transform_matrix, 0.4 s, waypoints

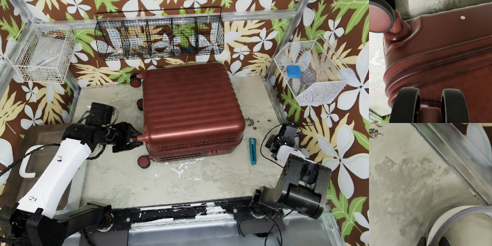R 269 -469 43, 48 -40 -78, -63 -78 1, 10. L 259 159 205, 29 -51 -81, 95 4 31, 47. Camera -112 -14 888, 53 -3 -85, -7 -100 -2
right matrix: 0.611 -0.630 0.480 0.269 -0.488 -0.777 -0.399 -0.469 0.624 0.010 -0.782 0.043; gripper: 0.010
left matrix: 0.121 0.950 0.288 0.259 0.861 0.044 -0.506 0.159 -0.493 0.309 -0.813 0.205; gripper: 0.047

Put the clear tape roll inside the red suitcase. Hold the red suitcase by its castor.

right matrix: 0.673 -0.596 0.438 0.236 -0.484 -0.803 -0.347 -0.440 0.559 0.022 -0.829 0.075; gripper: 0.000
left matrix: 0.179 0.970 0.162 0.239 0.840 -0.065 -0.538 0.153 -0.512 0.232 -0.827 0.231; gripper: 0.003
